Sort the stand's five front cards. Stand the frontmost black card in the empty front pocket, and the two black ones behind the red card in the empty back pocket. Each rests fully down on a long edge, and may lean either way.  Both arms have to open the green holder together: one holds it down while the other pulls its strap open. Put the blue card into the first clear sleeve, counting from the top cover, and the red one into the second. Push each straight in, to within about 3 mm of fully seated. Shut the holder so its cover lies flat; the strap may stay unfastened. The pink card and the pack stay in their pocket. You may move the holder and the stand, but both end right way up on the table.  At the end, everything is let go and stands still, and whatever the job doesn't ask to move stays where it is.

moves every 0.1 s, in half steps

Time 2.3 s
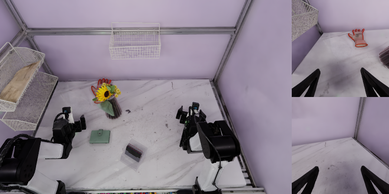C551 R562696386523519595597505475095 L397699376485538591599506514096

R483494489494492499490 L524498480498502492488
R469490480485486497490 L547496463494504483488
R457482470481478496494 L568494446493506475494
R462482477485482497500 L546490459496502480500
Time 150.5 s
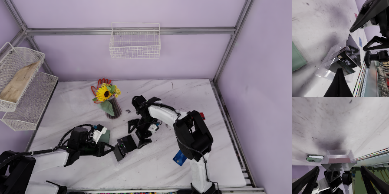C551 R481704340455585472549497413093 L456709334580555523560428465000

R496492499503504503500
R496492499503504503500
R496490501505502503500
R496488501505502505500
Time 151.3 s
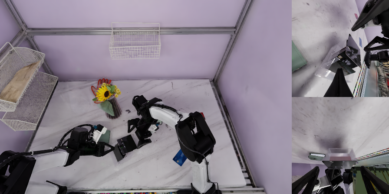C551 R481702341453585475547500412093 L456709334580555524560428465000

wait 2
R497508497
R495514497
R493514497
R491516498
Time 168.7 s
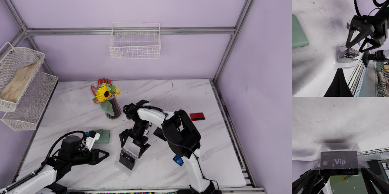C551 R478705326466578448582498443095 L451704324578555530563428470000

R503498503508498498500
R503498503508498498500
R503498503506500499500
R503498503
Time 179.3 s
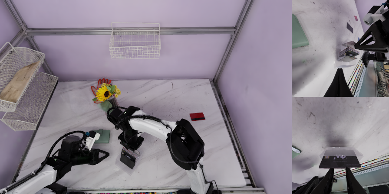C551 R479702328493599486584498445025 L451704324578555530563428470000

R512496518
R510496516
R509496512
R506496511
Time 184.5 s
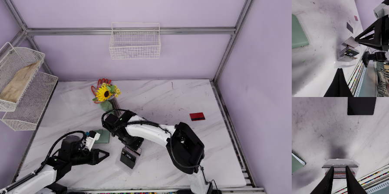C551 R483702335510598515582500443025 L451704324578555530563428470000

R500504498
R500504498505500495500
R500504498509500492500
R499504496510500492500
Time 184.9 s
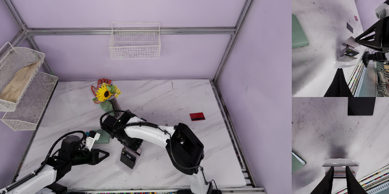C551 R482702334512598518583501444025 L451704324578555530563428470000

R501506496510500490500
R502506500510502490500
R504506499510502490500
R504506499510502488500
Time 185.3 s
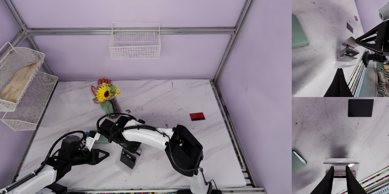C551 R482701333514596524583502444025 L451704324578555530563428470000

R504508499512502487500
R505508497511502485500
R505510497509502486500
R508512498509502484500
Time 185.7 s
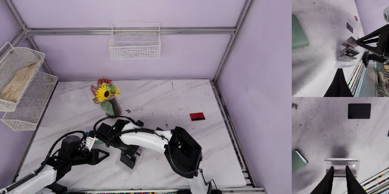C551 R481700332516594530583503444025 L451704324578555530563428470000

R506514499509502484500
R506512501507502486500
R507510503504502489500
R507508505502502491500
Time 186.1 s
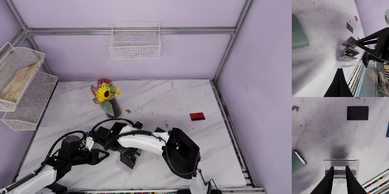C551 R481701332520592533583503444025 L451704324578555530563428470000

R507508505500502492500
R507510503498502492500
R505508503499502494500
R501502504
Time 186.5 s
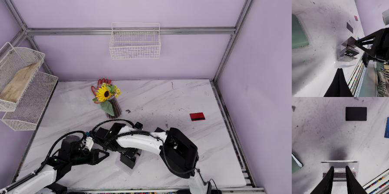C551 R482702332523592532582500443025 L451704324578555530563428470000

R499498504
R498496502
hold
hold
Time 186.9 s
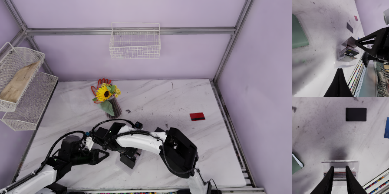C551 R482702332523592533582500443025 L451704324578555530563428470000

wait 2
R500498502491500506500
R500492502482500512500
R500490502475498518500
R500488500470498521500
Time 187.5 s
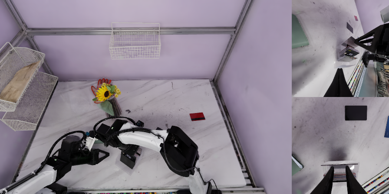C551 R483702333521594526581498441025 L451704324578555530563428470000

R498486498467496526500
R493482497466494530500
R493480497466494532500
R491476498466494534500
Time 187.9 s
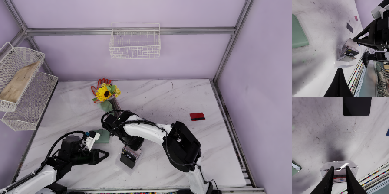C551 R485704335515598510580494440025 L451704324578555530563428470000

R487474497467494536500
R485472495467492538500
R484474491480492529500
R485476487492492520500
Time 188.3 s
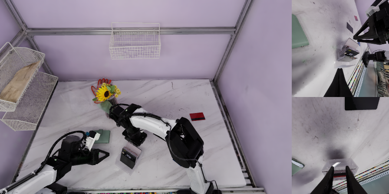C551 R485704336504600498580495440025 L451704324578555530563428470000

R483478485501492512500
R485480487504492509500
R485480487506494509500
R488482490506494507500
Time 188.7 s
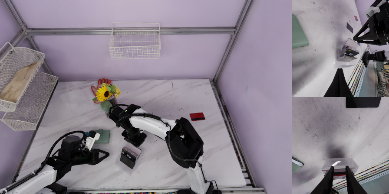C551 R485704335504600497581495441025 L451704324578555530563428470000

R490482492506496507500
R490480494506496509500
R490482494506496509500
R490480494504498509500
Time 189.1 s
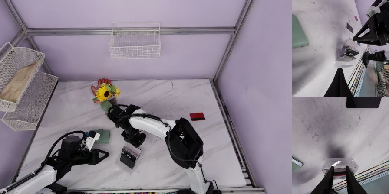C551 R484704335504600498581495442025 L451704324578555530563428470000

R490482494504498509500
R493484495504498507500
R495492495
R497500497
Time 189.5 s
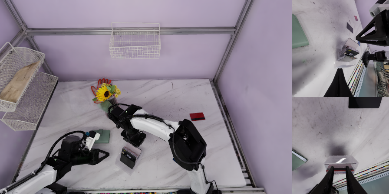C551 R483701335501600501582500443025 L451704324578555530563428470000

R499504496
hold
hold
hold
hold
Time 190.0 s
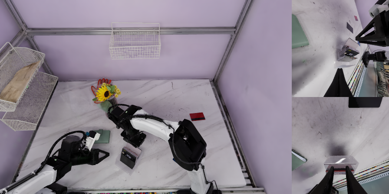C551 R483701335501600501582500443025 L451704324578555530563428470000

R500492500497484507500
R500482502497470513500
R501476506496458519500
R502472510496452521500
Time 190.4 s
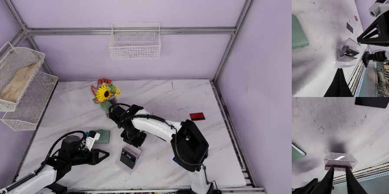C551 R483699334495600498589503454025 L451704324578555530563428470000

R505482513497450523500
R504492511497448523500
R502500508495446524500
R498500511497446525500
